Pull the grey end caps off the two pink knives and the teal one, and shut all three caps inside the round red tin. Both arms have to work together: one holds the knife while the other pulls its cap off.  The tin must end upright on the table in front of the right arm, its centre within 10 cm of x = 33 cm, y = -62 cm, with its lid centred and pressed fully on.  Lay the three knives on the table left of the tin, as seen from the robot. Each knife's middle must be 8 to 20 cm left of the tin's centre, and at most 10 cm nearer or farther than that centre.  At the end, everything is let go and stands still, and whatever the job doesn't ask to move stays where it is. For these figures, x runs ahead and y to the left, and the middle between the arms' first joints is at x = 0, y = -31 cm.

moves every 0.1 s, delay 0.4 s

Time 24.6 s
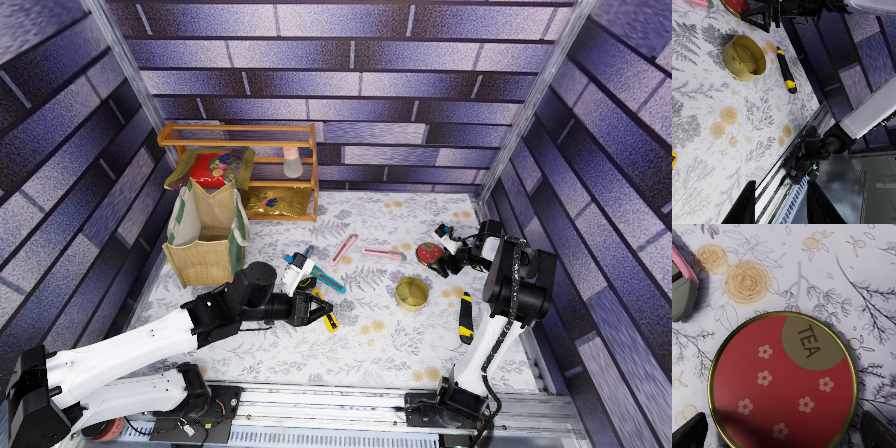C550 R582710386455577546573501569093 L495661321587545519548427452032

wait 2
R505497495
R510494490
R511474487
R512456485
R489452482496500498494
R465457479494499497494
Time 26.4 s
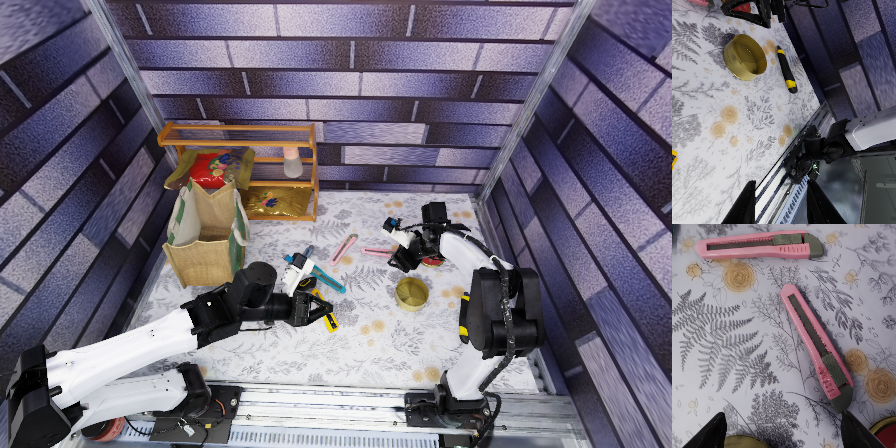C550 R536691373458586530558499581066 L495661321587546519549427452032

R442523485487508484489
R448524485488508484493
R471529490490509486500
R490533493493509488500
R507530497495509490500
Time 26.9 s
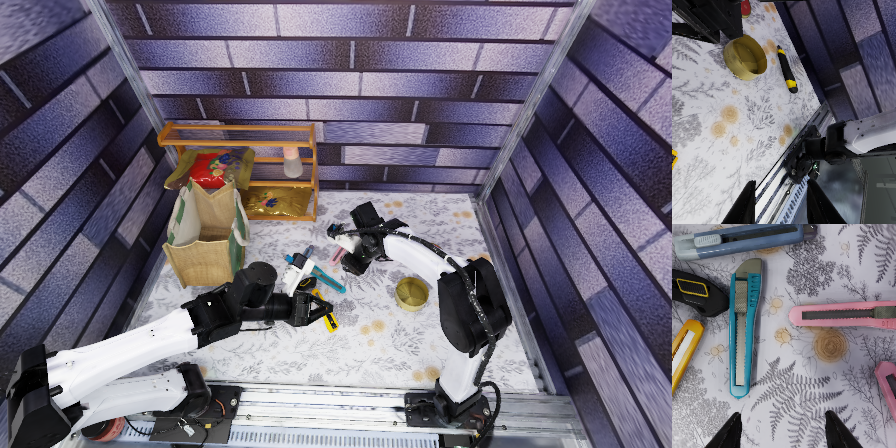C550 R500690367467592521554500584048 L495661321587546519549427452032

R513524503497508492500
R512519504498506493500
R512519503498505493500
R511519503498505493500
R511519503498505493500
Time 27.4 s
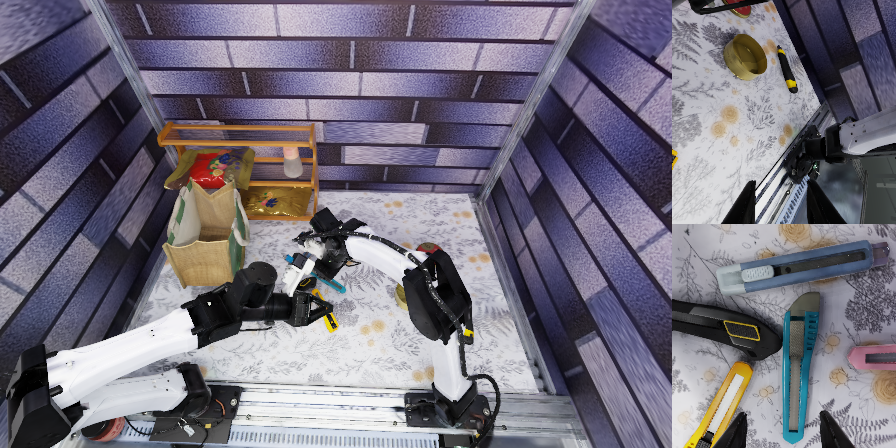C550 R489694364473595515556502583045 L495661321587546519549427452032

R509517502498504494500
R507511501498502496500
R505504501
R503501501
hold
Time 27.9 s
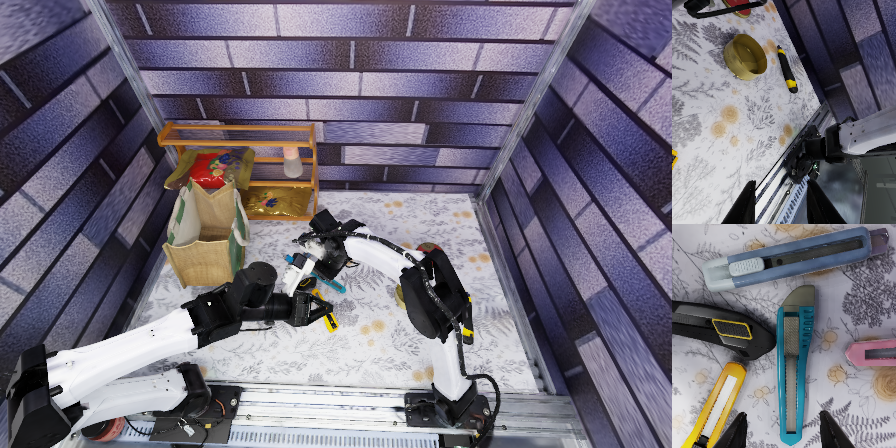C550 R490698364477596515558501581045 L495661321587546519549427452032

hold
hold
hold
hold
R500507500
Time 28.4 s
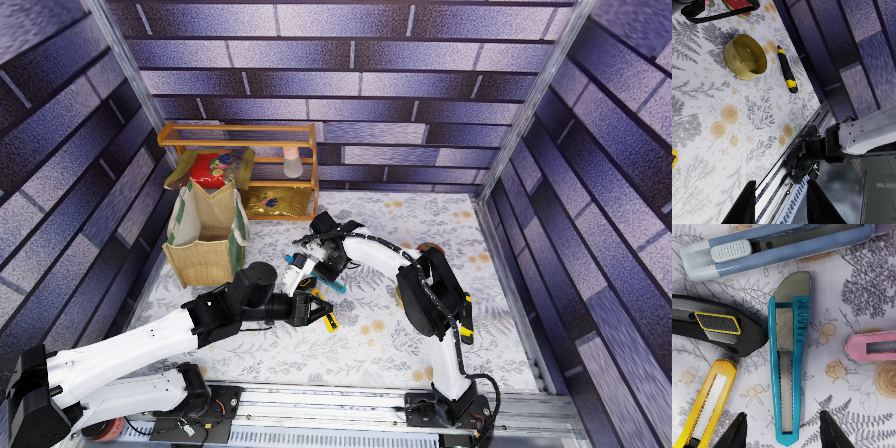C550 R491699364479597514559501580045 L495661321587546519549427452032

R500513501501499500500
R500520502
R500524502500498500500
R498522504
R498516504
R496512503502498501500
R496510502502497501500
R496511502501498501500
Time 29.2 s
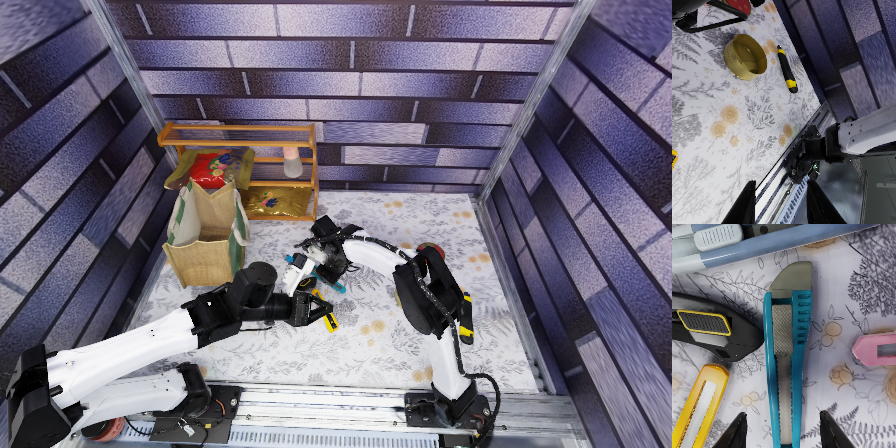C550 R492705364480597513560501580045 L495661321587546519549427452032

R496512501
R496511500
R497511500
R497508499
R497506499
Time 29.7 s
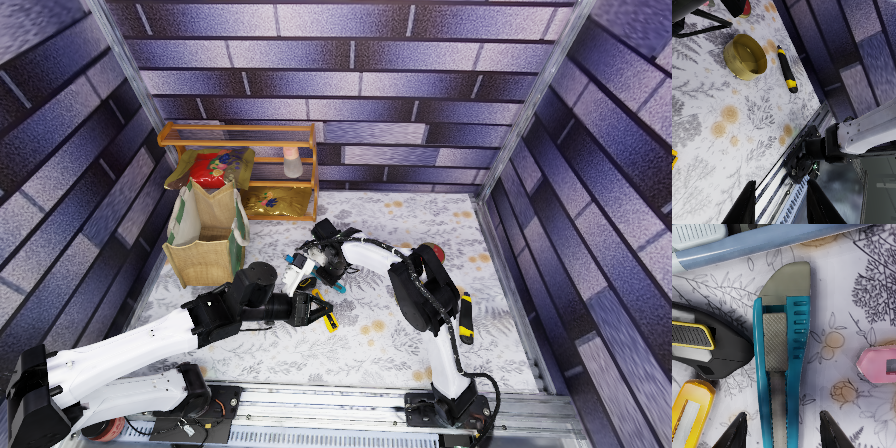C550 R492708366480597514559501580045 L495661321587546519549427452032

R498504499
R498504498
R498504498
R498504498
R498503498
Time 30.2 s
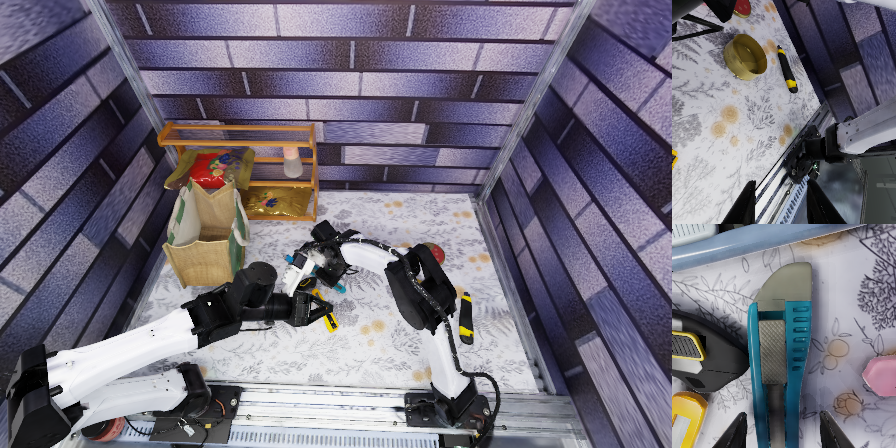C550 R491710366480597514559501580045 L495661321587546519549427452032

R498502498
R498501498
hold
hold
hold
R500500499500499500460
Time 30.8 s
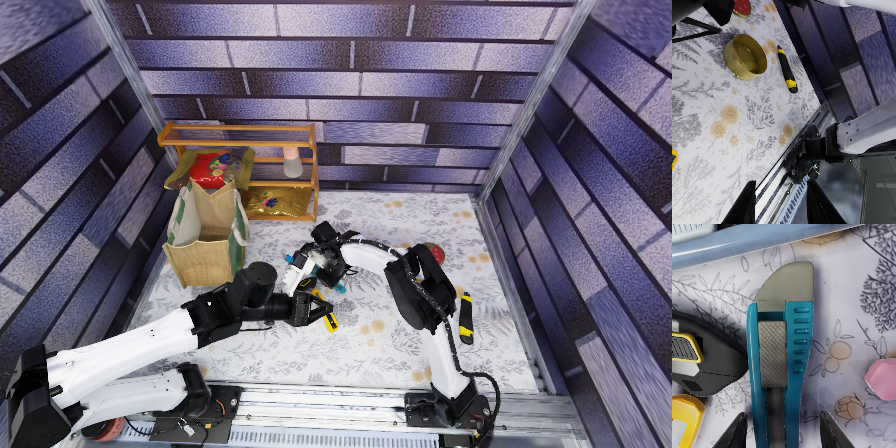C550 R491711366480597515559500581045 L495661321587546519549427452032

R500500499500499500460
R500500500500500500474
R500500500500500500474
R500500500500500500474
hold
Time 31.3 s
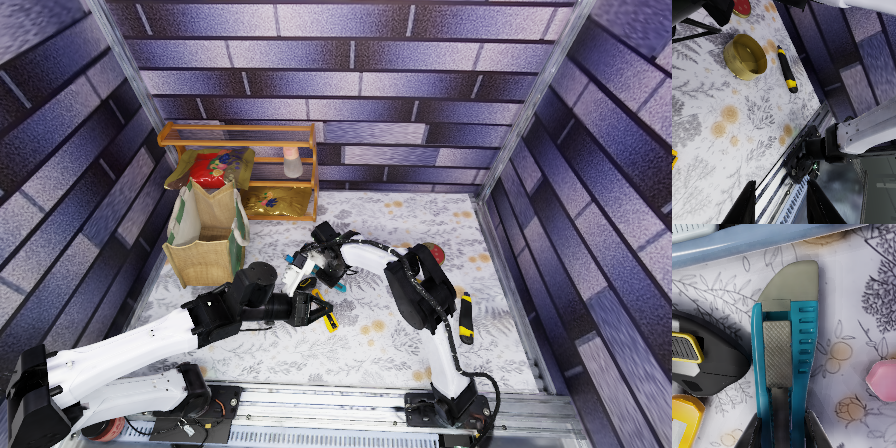C550 R491711366479597514558500581026 L495661321587546519549427452032

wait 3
R500487500
R500475500
R506454497
R510434497
R531430490506489511490
R550432483511478521490
R570448477518471525490
R570460480525467527490
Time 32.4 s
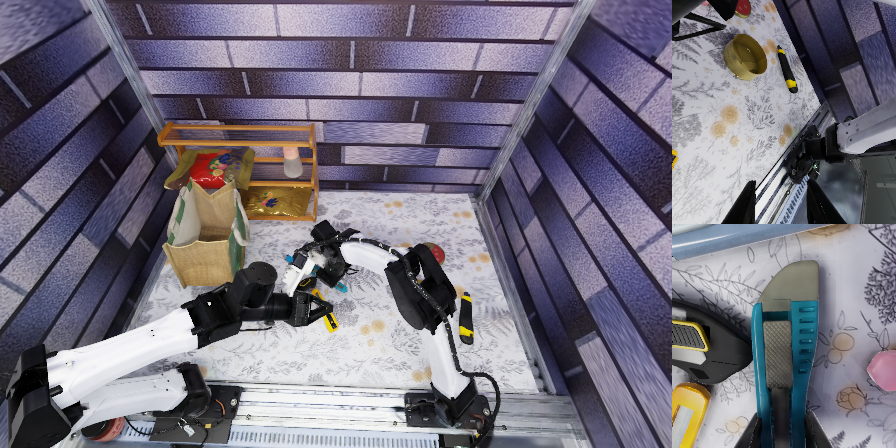C550 R492709365482598511558501581026 L495661321587546519549427452032

R558467482536464526490 L511503514
R553467483543463525490 L523507528
R544466487547466520490 L539508547
R537465491548470515490 L550498559503500496500
R523469493542475511490 L551488553506501492500
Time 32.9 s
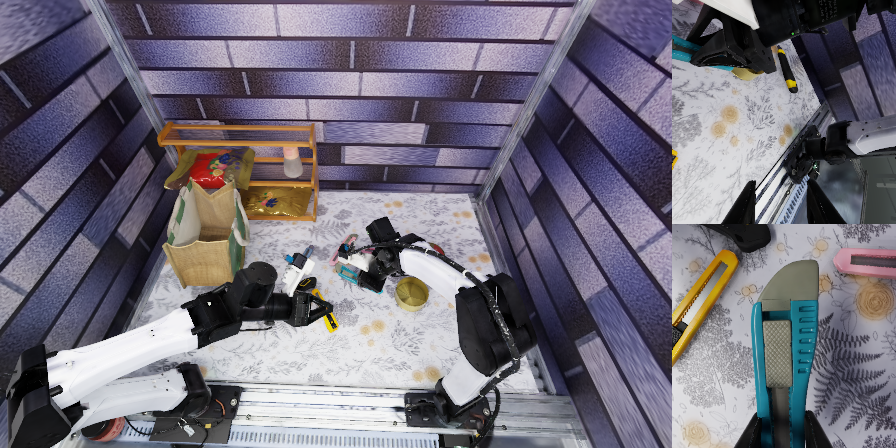C550 R522693352456588517537500593026 L495662321587546519549427453032

R515474494534479508490 L547486541507502491500
R504478497523484506490 L534485523506502492500
R497482499515489504490 L526485514505502493500
R494484499510493503490 L517484507504501494500
R495487499507496503490 L511483506504501495500
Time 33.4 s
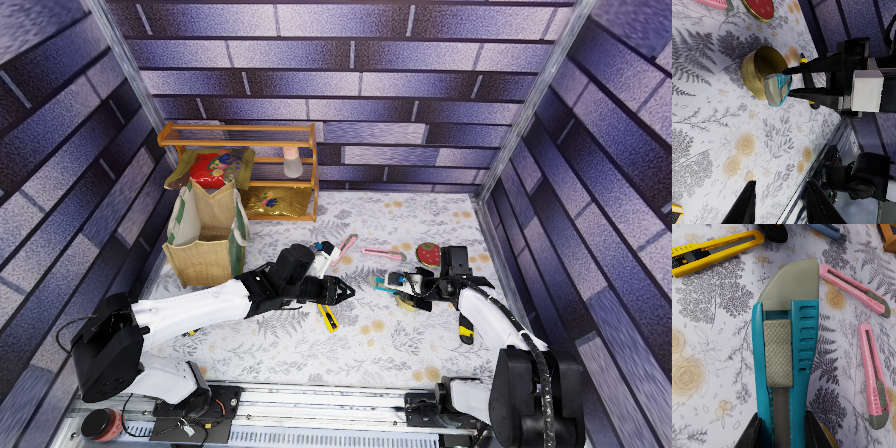C550 R541688346436567539515462591026 L511673338584552518554428456032

R496488499505497503490 L509485504503501495500
R496488499504498503490 L508485503503501496500
R497490500503499503490 L508486503503501496500
R498493500 L508487503502501496500
R500496500 L507489502502501497500
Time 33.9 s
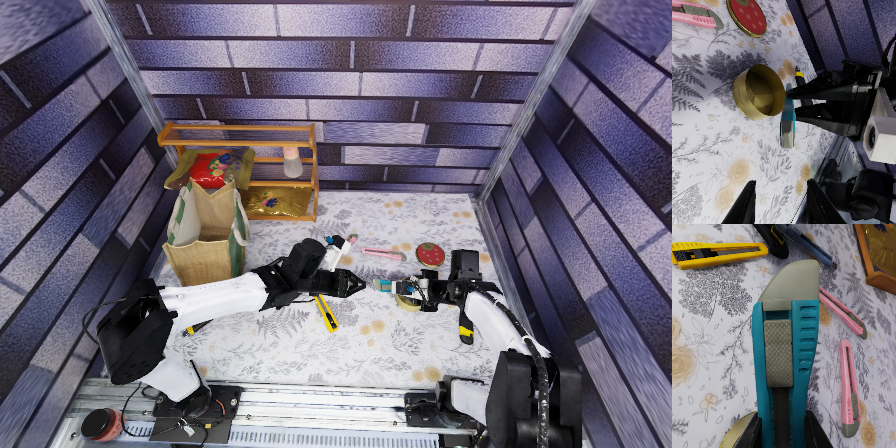C550 R541686345432562540508452587026 L515673341585549519552428454032

R501499501 L504493500
L502498499
hold
hold
hold
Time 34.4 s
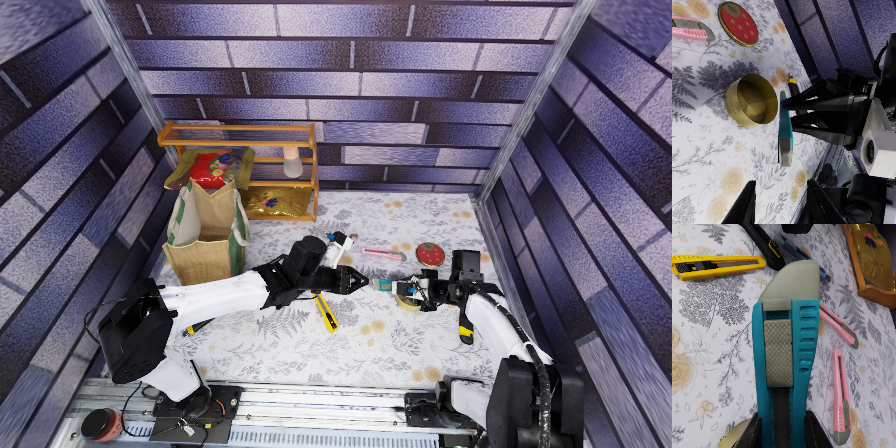C550 R540683345430559541507450586026 L517669342587546520550427452032

L505503500500499500500
L510506501501498499500
L515509502501497499500
L517509505502496499500
L514506507502496499500
L510502509502496499500
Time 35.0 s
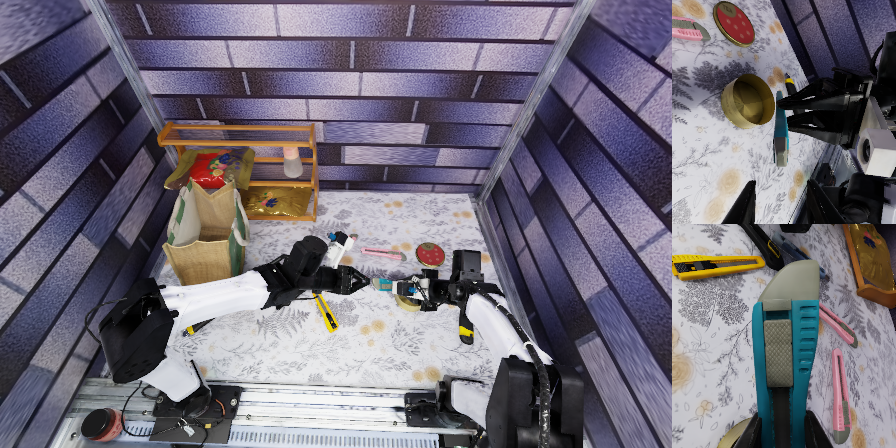C550 R540683345430559541508450586026 L519670341587546518548427452032

L506499509501496499500
L504498508501496499500
L502499505500496499500
L500500504500497500500
L499501504
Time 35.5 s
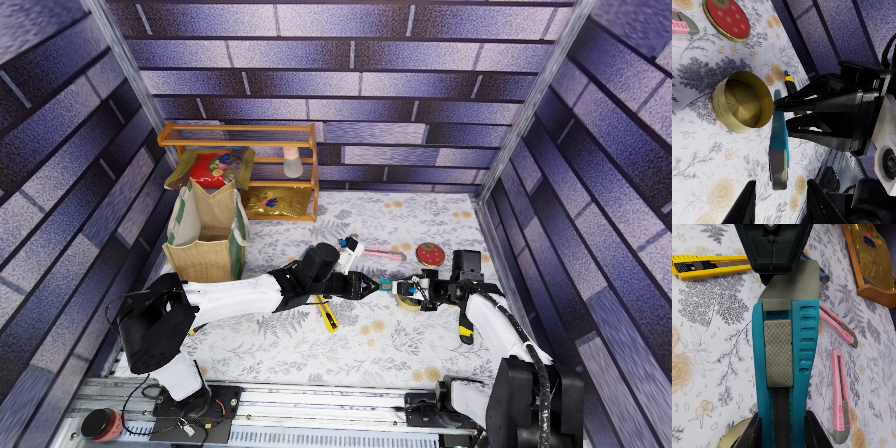C550 R540683345430559541508450586026 L524674341587545519548428451032

L499501504
L499501504500497500469
L499501503500497500469
L499501503500498500487
L500499500500500499491
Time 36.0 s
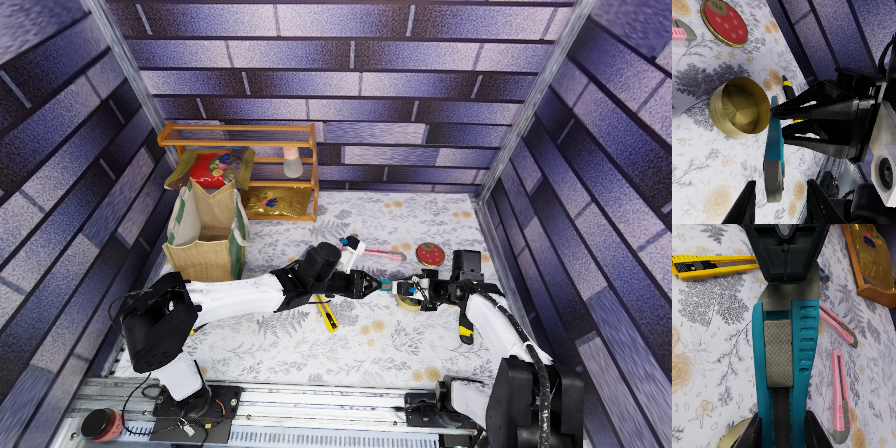C550 R540683345430559541508450586026 L525673342587544520548427451032

L500499500500500499491
L500499500500500500491
hold
hold
R502502501 L497497498
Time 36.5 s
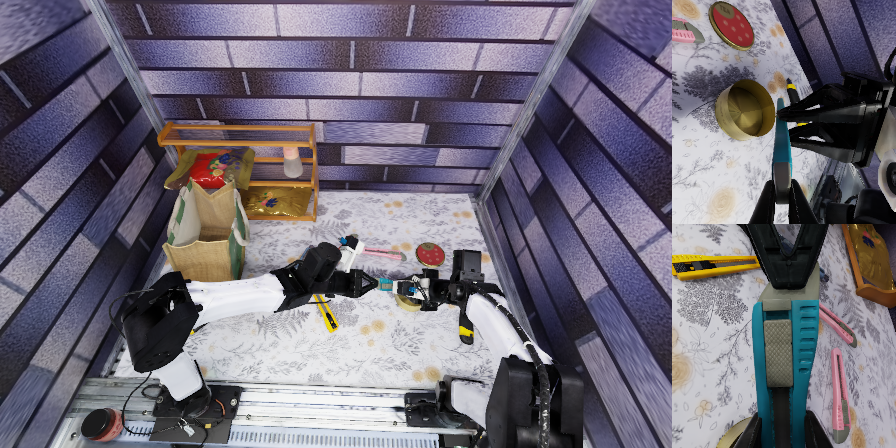C550 R540683345430558541508450586026 L525674343587545522550428452010

R505503501 L493496497
R510505502 L487493496
R514507503 L480490494
R519510504 L475488491
R524512507501502495490 L470487490
R540513514496511491490 L468489492
R550511518491518488490 L467490494
R552497518482525491490 L488502498503502507491
R560490519474534493490 L505517503505505512491
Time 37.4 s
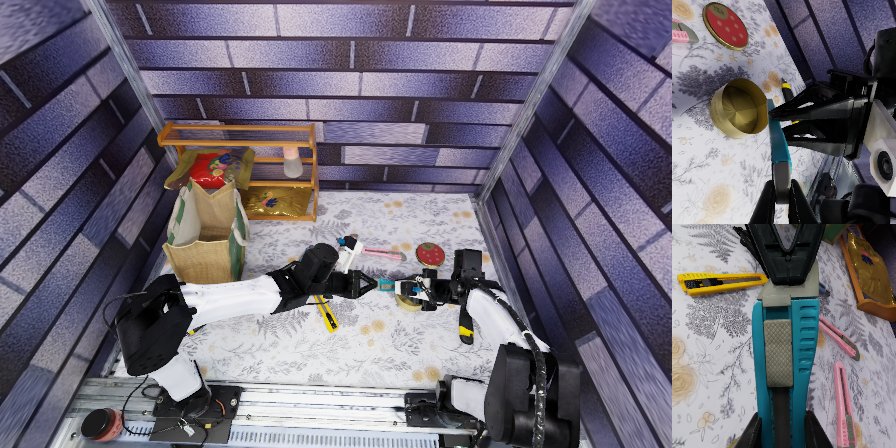C550 R540683345424553537508451587026 L523671341588543521547427451010

R567488519468543495490 L527530512511508521491
R568490516466548497490 L543535522517509526491
R559496509468546499490 L550539523521512530491
R551499505471543500490 L547541523523513532491
R539502500477534501490 L539541522522514533491
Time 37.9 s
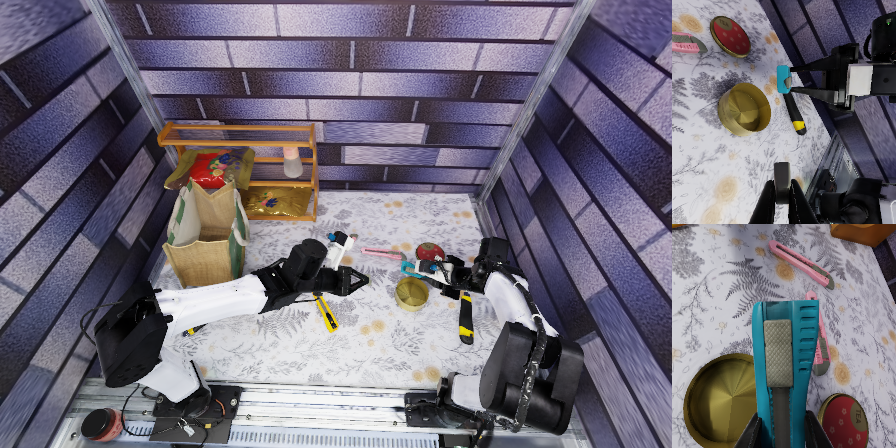C550 R564679357447568550534463586026 L521668343586545523550432447010

R530503498482527501490 L533540521520514533491
R518504495488517500490 L524539517517513531491
R510505494492510500490 L518537513515513530491
R504504494495505500490 L510536509511511527491
R503503495497503500490 L506533507509510525491
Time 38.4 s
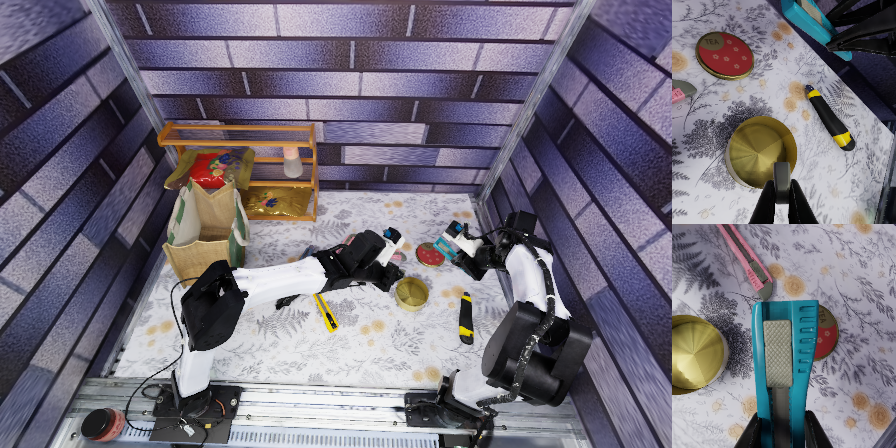C550 R582676363470582548570485570026 L545678352576559525554462425010

R503502496498502500490 L499529503506508522491
R502502497 L496526501504507519491
R502502497 L490523498501504515491
R501501498 L488520496499503512491
L487518495498502510491
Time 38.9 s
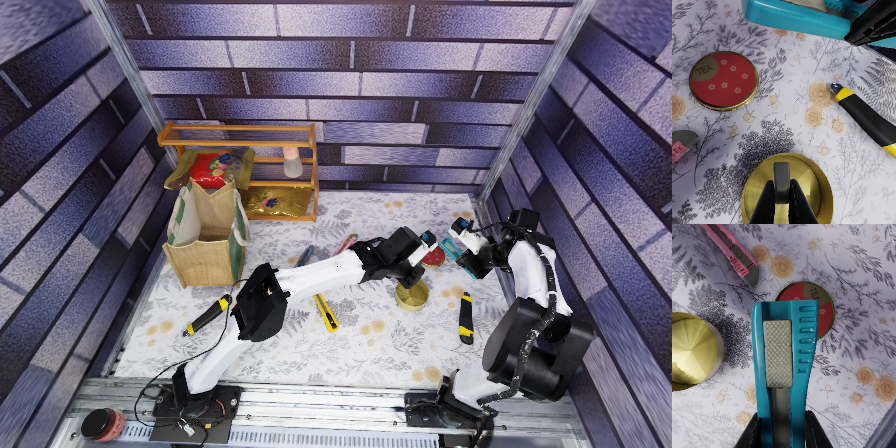C550 R585676363474585545577490563026 L558685358566570529549490413010

L490515496498501508491
L492513497499501507491
L492512497499501506491
L493511497499501505491
L495509498499500504491
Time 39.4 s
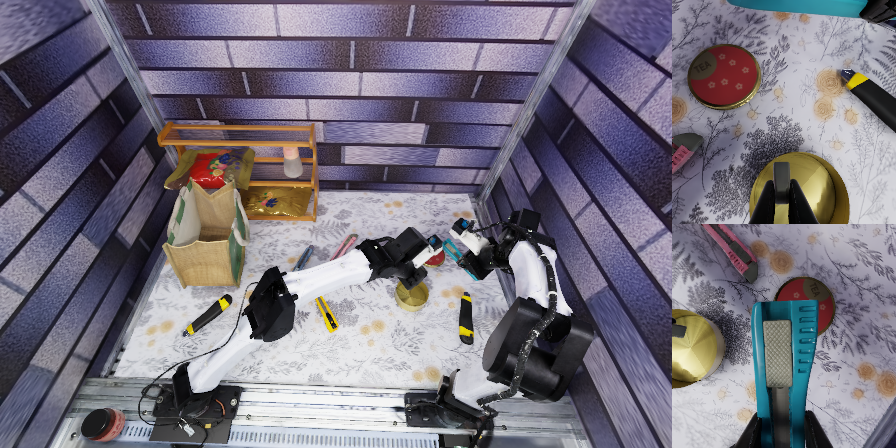C550 R585676362475586545578491562026 L559688359560574529545498411010

L496507498499500503491
L498505499
L500502499
hold
L501498500
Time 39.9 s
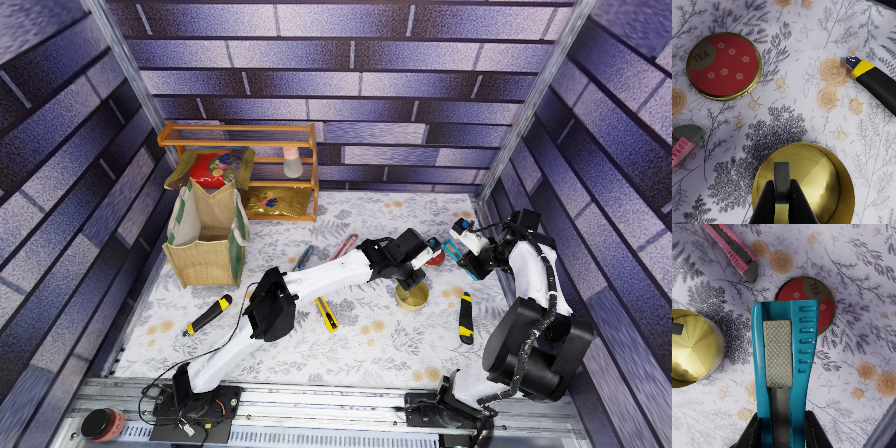C550 R585677362475586544578491562026 L557690359557577528545500411010

L502497500
L501497501
L501497501
L501497501
L501497501
L501498501
L501498501
L501498501
L501498501
L501498501
L501498501
L501498500
L501505500
L501512500
L501523499
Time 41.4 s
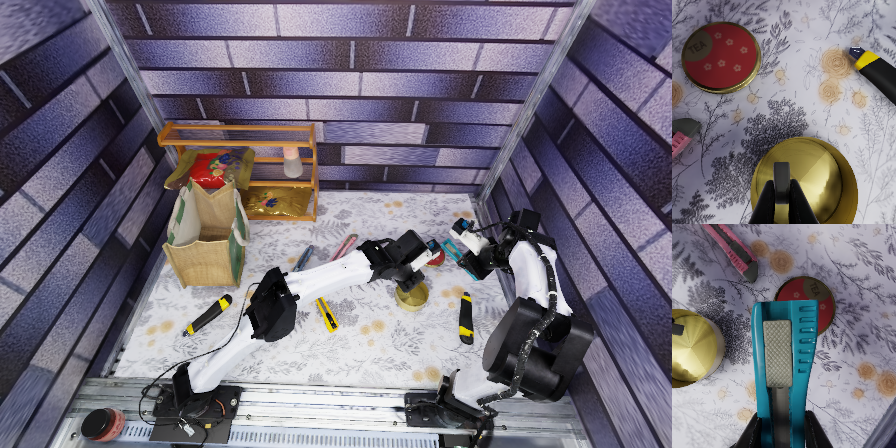C550 R585677362475586544578491562026 L556692358556578528545500411010

L500534497
L500531497
L502524498
L502518499
L500520499
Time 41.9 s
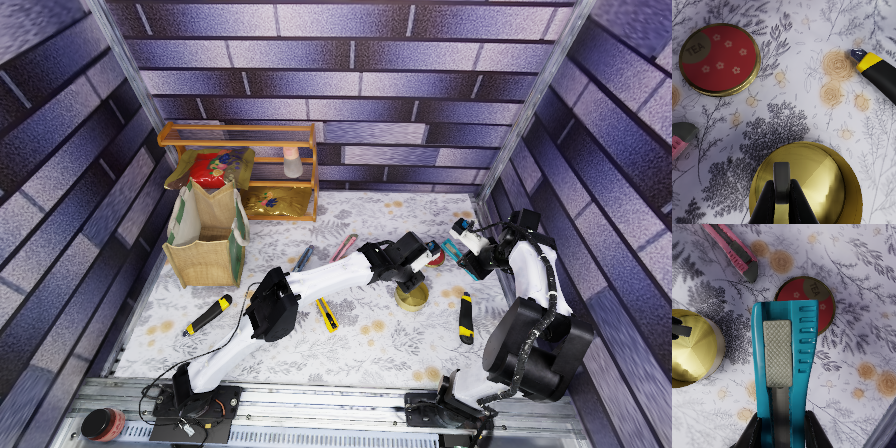C550 R585677362475586544578491562026 L557696358556578528545500410010

L498521498
L498519497
L498516497
L497515497
L497515497498500503514
